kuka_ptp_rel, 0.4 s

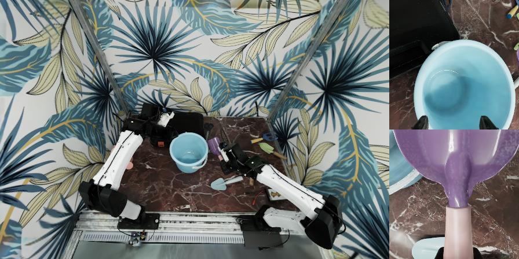R joints 40 70 56 -45 8 10, 251 -124 161, 46 23 -86, 47 -88 2, 22. L joints -14 86 93 -61 25 1, 347 148 287, 41 -53 -75, -46 -83 33, 48. Camera -97 47 886, 62 -1 -78, 1 -100 3

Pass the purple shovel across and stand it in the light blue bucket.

R: PTP_REL {A1 6.00, A2 -3.02, A3 -0.29, A4 1.51, A5 1.62, A6 -2.53}
R: GRIP(0.0)
L: PTP_REL {A1 -4.82, A2 6.25, A3 11.94, A4 -10.43, A5 5.54, A6 -0.85}
L: GRIP(46.8)
